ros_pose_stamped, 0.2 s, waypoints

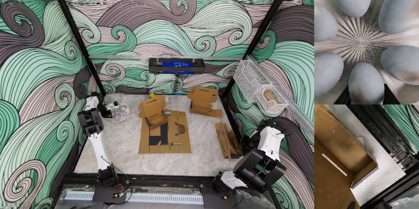R 167 -453 144, -1 2 -100, -67 -74 0, 39. L 467 452 29, 16 -23 -96, -82 -57 0, 42. Camera -139 30 882, 65 4 -76, 5 -100 -1
right_pose: {position: {x: 0.1670, y: -0.4534, z: 0.1436}, orientation: {x: -0.934, y: 0.358, z: 0.010, w: 0.006}}
right_gripper: {position: 0.0392}
left_pose: {position: {x: 0.4669, y: 0.4525, z: 0.0285}, orientation: {x: 0.878, y: -0.457, z: 0.128, w: 0.066}}
left_gripper: {position: 0.0419}

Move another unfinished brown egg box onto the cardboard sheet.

right_pose: {position: {x: 0.1689, y: -0.4539, z: 0.1296}, orientation: {x: -0.893, y: 0.450, z: 0.004, w: 0.004}}
right_gripper: {position: 0.0400}
left_pose: {position: {x: 0.4637, y: 0.4532, z: 0.0632}, orientation: {x: 0.874, y: -0.460, z: 0.150, w: 0.040}}
left_gripper: {position: 0.0356}
